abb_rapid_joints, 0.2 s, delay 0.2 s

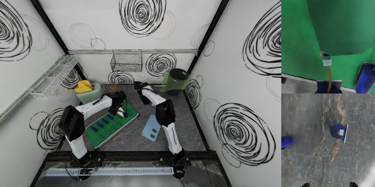R joints 28 132 120 -75 19 90, 429 -133 102, 19 -26 -95, -88 -47 -5, 45. L joints -32 110 84 -62 -16 87, 336 145 91, 18 21 -96, -87 49 -6, 19. Camera -55 -71 801, 64 0 -77, 0 -100 0
T_ROB_R: MoveAbsJ [28.1,131.9,120.0,-75.4,19.5,90.4], vmax, fine, tool0;
T_ROB_R: g_MoveTo 44.7;
T_ROB_L: MoveAbsJ [-32.3,109.8,84.1,-61.9,-15.8,86.6], vmax, fine, tool0;
T_ROB_L: g_MoveTo 19.0;

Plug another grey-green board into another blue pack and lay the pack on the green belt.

T_ROB_R: MoveAbsJ [29.6,140.9,131.7,-87.6,30.2,101.1], vmax, fine, tool0;
T_ROB_R: g_MoveTo 46.0;
T_ROB_L: MoveAbsJ [-32.2,110.7,84.4,-64.7,-16.0,86.7], vmax, fine, tool0;
T_ROB_L: g_MoveTo 0.0;
